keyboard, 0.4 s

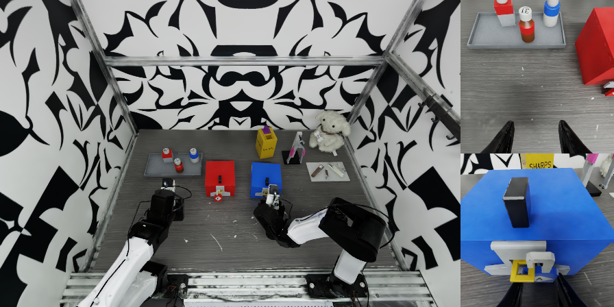R 170 846 443, 6 42 91, 100 2 -7, 31. L -204 782 389, -1 68 73, 100 0 1, 46. Camera 892, 1 78 63, 100 -1 0

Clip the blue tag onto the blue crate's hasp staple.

R> a4 r1 w2 x5
